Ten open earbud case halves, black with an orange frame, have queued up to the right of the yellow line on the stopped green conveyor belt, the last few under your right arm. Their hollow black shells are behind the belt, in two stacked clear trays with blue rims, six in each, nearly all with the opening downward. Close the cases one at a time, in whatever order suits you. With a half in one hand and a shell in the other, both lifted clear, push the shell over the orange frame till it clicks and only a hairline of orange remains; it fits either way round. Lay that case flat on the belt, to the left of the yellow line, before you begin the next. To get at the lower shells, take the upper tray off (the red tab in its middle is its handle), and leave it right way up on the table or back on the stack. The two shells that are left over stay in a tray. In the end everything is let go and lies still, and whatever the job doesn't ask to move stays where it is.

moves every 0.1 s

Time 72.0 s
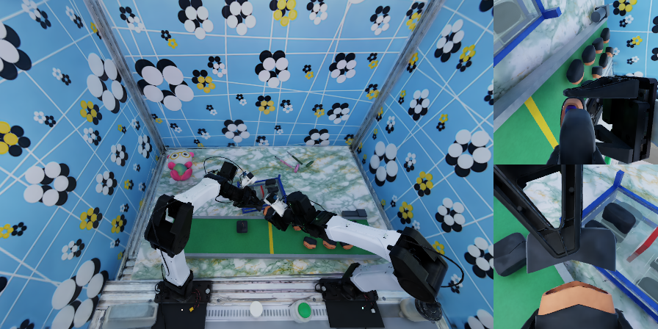C550 R521696344437565543557501582052 L512688348586548481544413479024

R498499503 L502502506
R499500503500500500490 L502502506
R500502502 L502502506
R500502501 L502502506
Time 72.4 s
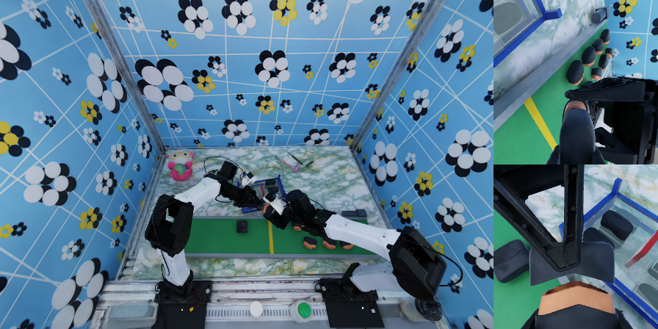C550 R520695345437564544557500582052 L512688349586548481544413480024

R499501502 L501502504
L500502502
R501502501
R502503500
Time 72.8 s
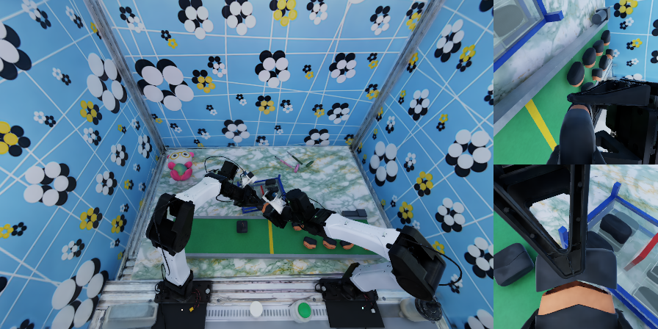C550 R520694346436563544557500582052 L512688349586548481544413480024

R502504499
R502504499
R502504499
R502504499
R502504499
R501503499
hold
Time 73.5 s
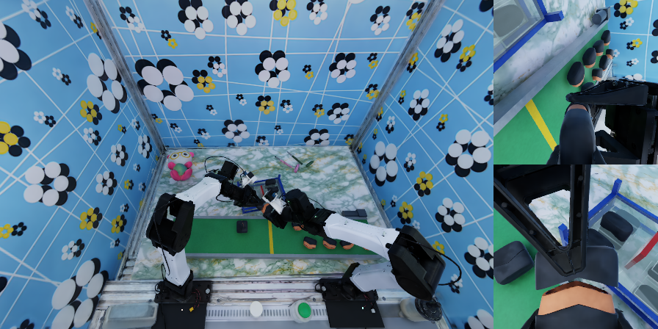C550 R520695346437564544557500582052 L512688349586548481544413480024

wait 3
R499499501
R498498502
R498496503501500501490
R497493504
R496492504
